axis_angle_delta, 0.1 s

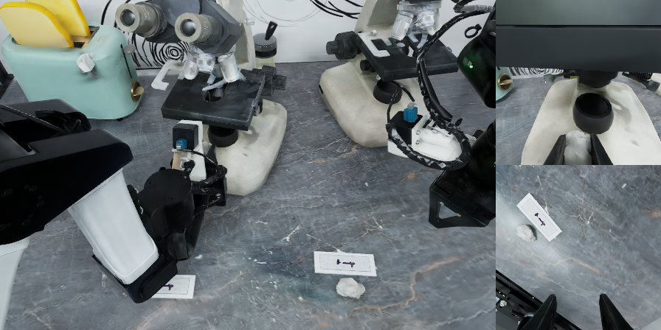R 217 -254 143, 11 12 -99, 71 -70 -1, 45. L 394 67 79, 98 -18 -5, -18 -98 1, 22. Camera -59 3 553, 66 -1 -75, -4 -100 -2

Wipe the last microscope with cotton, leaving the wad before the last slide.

right position: 0.0 0.0 0.0; rotation: 0.86 -0.42 0.30 0.1; gripper: 4.5
left position: -1.3 -2.8 -0.7; rotation: 0.53 0.68 0.51 2.9; gripper: 1.5
